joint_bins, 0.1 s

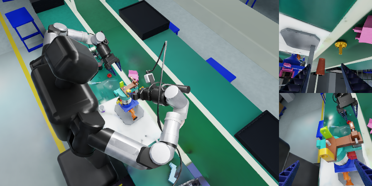R joints -61 -68 42 -98 -137 76 -135, 312 -65 381, -27 83 -49, 91 6 -41, 102. L joints -34 77 -51 -78 136 55 -3, 366 272 154, 13 -65 -75, 93 33 -13, 59. Camera 26 -536 1228, 29 45 -84, 83 -55 0

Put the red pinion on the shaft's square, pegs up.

128 128 128 128 128 128 128 253 126 129 124 131 123 128 125 146
